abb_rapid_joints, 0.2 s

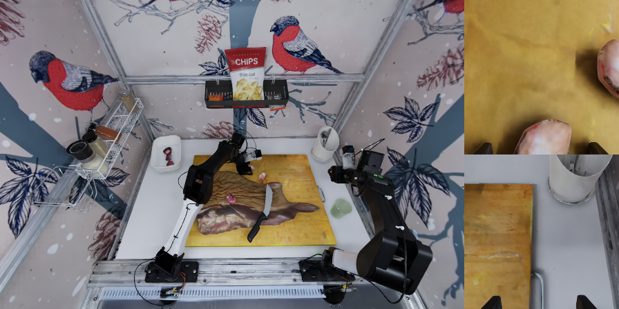R joints -22 73 59 -34 -14 -15, 344 -393 197, 70 0 -72, -1 -100 0, 53. L joints -26 150 135 -53 29 50, 482 -29 39, 8 -56 -82, -99 -13 0, 67. Camera -126 62 876, 65 0 -76, -1 -100 -1
T_ROB_R: MoveAbsJ [-21.7,72.9,59.1,-33.7,-13.7,-14.9], vmax, fine, tool0;
T_ROB_R: g_MoveTo 53.4;
T_ROB_L: MoveAbsJ [-25.9,149.6,134.6,-52.8,28.5,49.8], vmax, fine, tool0;
T_ROB_L: g_MoveTo 67.2;

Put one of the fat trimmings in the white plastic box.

T_ROB_R: g_MoveTo 53.5;
T_ROB_L: g_MoveTo 62.2;
